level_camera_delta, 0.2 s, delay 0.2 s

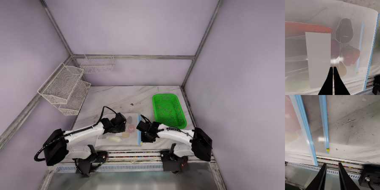R 39 830 222, -18 98 -1, 98 19 3, 28. L -149 828 309, 21 94 28, 97 -23 4, 0. Camera 911, 1 78 63, 100 -2 0

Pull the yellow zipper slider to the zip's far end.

R493517494500501502499 L503507497499502496500
